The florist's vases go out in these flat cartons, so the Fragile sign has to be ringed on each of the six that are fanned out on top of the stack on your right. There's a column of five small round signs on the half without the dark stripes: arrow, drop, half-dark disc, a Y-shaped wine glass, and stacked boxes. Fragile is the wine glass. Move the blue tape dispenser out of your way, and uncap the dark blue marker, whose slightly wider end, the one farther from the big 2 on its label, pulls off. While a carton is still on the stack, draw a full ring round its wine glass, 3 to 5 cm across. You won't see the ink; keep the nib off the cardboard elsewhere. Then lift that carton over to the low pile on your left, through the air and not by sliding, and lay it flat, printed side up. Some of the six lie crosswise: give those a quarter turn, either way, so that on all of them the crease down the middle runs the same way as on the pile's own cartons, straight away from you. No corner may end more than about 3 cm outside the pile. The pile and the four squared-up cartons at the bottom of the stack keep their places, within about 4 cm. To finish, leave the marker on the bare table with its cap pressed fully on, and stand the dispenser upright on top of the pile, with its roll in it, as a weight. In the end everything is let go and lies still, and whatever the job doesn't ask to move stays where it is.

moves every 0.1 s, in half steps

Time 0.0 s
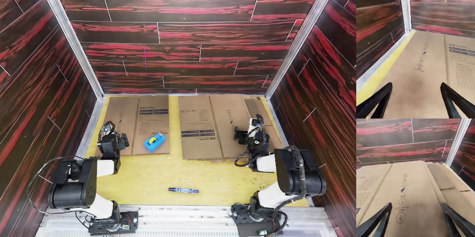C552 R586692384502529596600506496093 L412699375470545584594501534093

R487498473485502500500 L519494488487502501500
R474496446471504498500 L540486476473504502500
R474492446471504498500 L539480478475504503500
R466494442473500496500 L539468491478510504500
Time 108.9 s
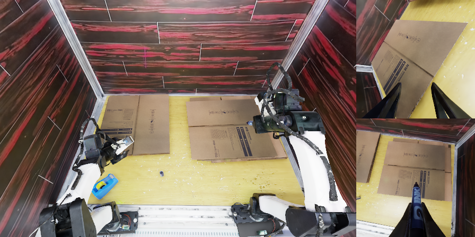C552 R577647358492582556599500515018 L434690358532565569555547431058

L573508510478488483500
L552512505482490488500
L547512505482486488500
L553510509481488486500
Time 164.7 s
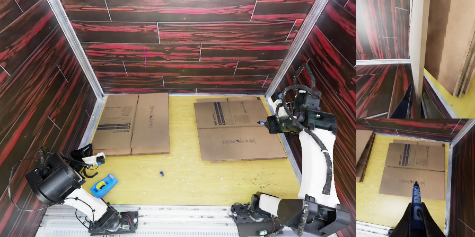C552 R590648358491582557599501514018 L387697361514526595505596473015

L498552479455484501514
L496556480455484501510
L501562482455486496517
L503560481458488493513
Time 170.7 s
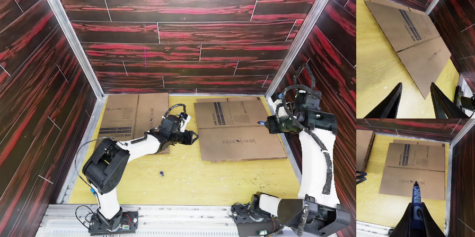C552 R590648358491582557599501514018 L519690370573557538568445451054

L573516516488496481495
L592514519487494477500
L572516512491498482500
L569518511491496482500
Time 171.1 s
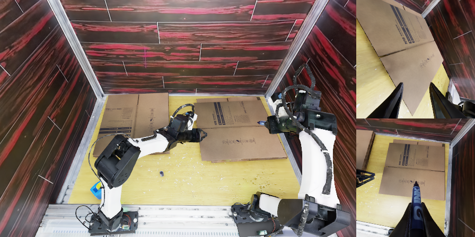C552 R590648358491582557599501514018 L530689372578551535562434458051

L573518516490494480500
L590516520489494477500
L572520512491496484500
L539522506468484480500
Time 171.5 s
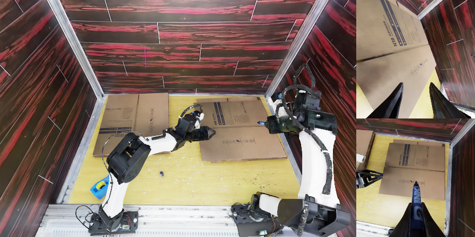C552 R590648358491582557599501514018 L541689373583545534555424466051

L515520505445470475500
L507522508427460469500
L505524507418456466500
R502528510502510499490 L505540507439468477500
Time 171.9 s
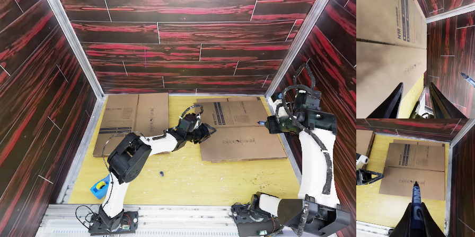C552 R590648358491582557599501514018 L542688374584543534544410504051

R504556520506520498490 L505558507465480488500
R504560522507522497490 L503566507484490498500
R498554522509520496490 L501574504494494502500
R498546522511520496490 L499576503
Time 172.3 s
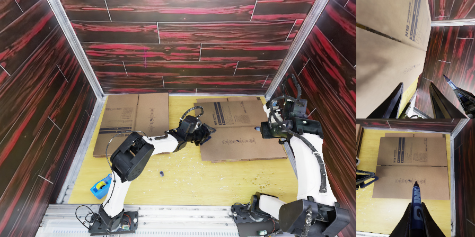C552 R590661359496584555600500506018 L543692374584542534538409518051

R493554516510518498490 L498576501
R491562510506516500490 L495582498501500508500
R490562508504514499490 L492582497500500511500
R488560507504512499490 L491578495500500511500
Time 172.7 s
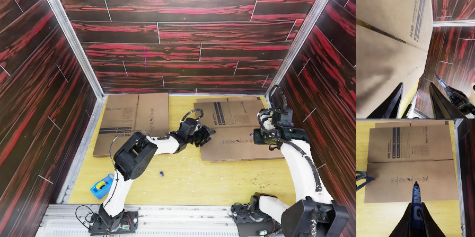C552 R588675359500585552600500500018 L544696375584542534538409519051

R490538508506510498490 L491568493502500510500
R492532507506508500490 L489566494502500510500
R494524507506508500490 L489564494500500511500
R493528503504506499490 L489564494500500511500
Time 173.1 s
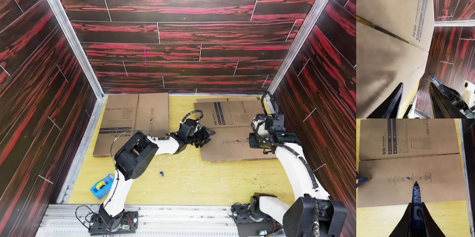C552 R587683358501586551600500497018 L543698375584542534538409519051

R492524501 L489564494500500511500
R493518503502504499490 L488564492499500513500
R494514502 L488564492499500513500
R494512502 L488566492499500513500
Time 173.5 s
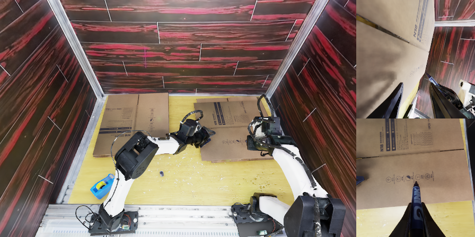C552 R586686358501587550600501496018 L543698374584542534538410519051

R494516500500502500490 L488566492499500513500
R494514500 L488566492499500513500
R492514501 L486568493499500513500
R494514500 L486568493499500513500
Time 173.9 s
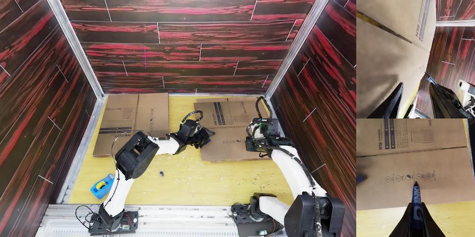C552 R585689358501587550600501496018 L543701374583544533539410520051

R494510500 L489558494501500513500
R497504503 L493532499503498507500
R497500503 L492532497499498509500
L492530497497498508500
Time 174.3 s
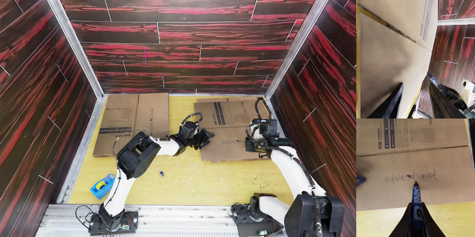C552 R585689358501587550600501496018 L543702374584543533540410517050

L492530497495498509500
L491530495495496509500
L491530495495496509500
L491528495492498507500
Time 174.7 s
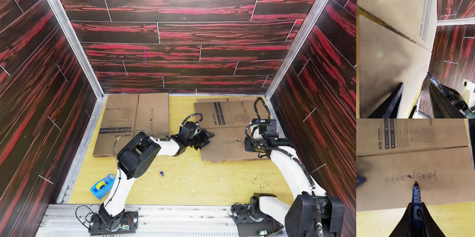C552 R584689358502587550600501495018 L543702374584543534540410516050

L491528495492498507500
L491528495492498507500
L491528495492498507500
L491526495492498507500
L491526495492498507500
L491526495492498507500
L492526497494498507500
L492524497494498507500
L492524497494498507500
L491526495492498507500
R503510501496502500490 L491528495492498507500
R505518502491504499490 L490530496492498507500
R512524497487506501490 L490530496492498507500
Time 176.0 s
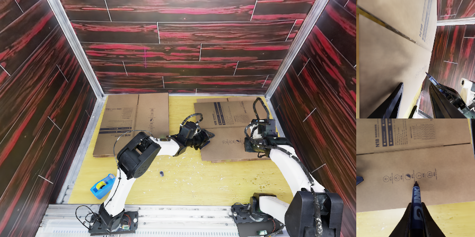C552 R585692358502588547600500495018 L543702374584543534540410516050

R516522496489508500490 L491530495492498507500
R525512497494510500490 L490530496492498507500
R531510496494512500490 L490530496492498507500
R538510502492514501490 L490530496492498507500
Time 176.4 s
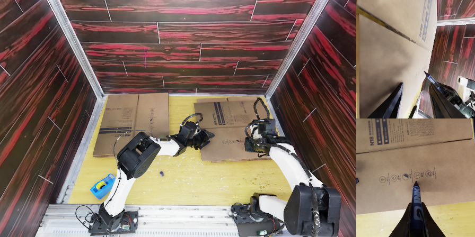C552 R587693358503589546600501492018 L543702374584543534540410516050

R537508507491514499490 L490530496492498507500
R534508515488512498490 L491528495492498507500
R532506520488510498490 L490528496492498507500
R524506523490508497490 L490528496492498507500
